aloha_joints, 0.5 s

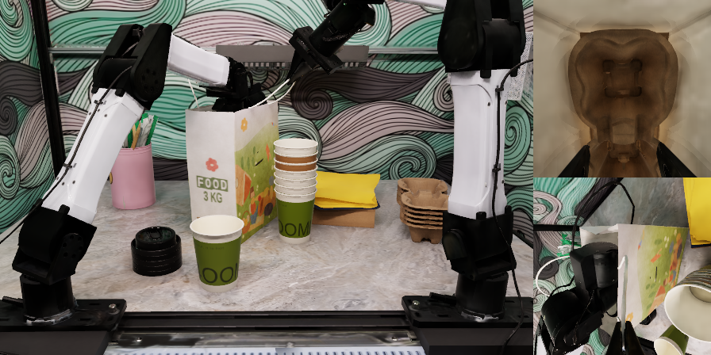R joints 27 97 106 -58 -20 61, 363 -56 326, 41 58 -70, -28 -65 -71, 4. L joints -32 128 111 -64 -1 -6, 400 57 90, 14 -7 -99, -44 -90 0, 59. Camera -586 6 403, 96 -1 -28, -1 -100 0
[-0.553, 2.235, 1.938, -1.119, -0.022, -0.106, 0.63, 0.467, 1.696, 1.856, -1.005, -0.346, 1.071, 0.04]

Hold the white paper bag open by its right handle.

[-0.557, 2.117, 1.926, -1.142, -0.025, -0.109, 0.62, 0.467, 1.696, 1.856, -1.005, -0.346, 1.071, 0.02]
